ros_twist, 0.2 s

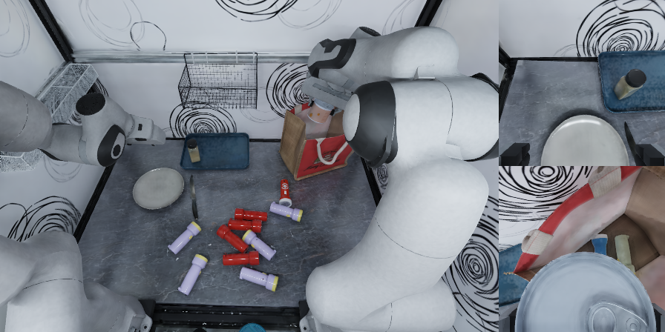R 633 -327 295, 8 24 -97, -29 -92 -26, 72. L 509 309 240, 42 -2 -91, -4 -100 1, 78. Camera -112 -72 878, 63 1 -78, 1 -100 0

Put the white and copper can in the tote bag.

right_twist: {linear: {x: -0.004, y: -0.003, z: -0.263}, angular: {x: -0.02, y: 0.03, z: 0.00}}
right_gripper: {position: 0.031}
left_twist: {linear: {x: 0.000, y: 0.000, z: 0.000}, angular: {x: 0.00, y: 0.00, z: 0.00}}
left_gripper: {position: 0.078}
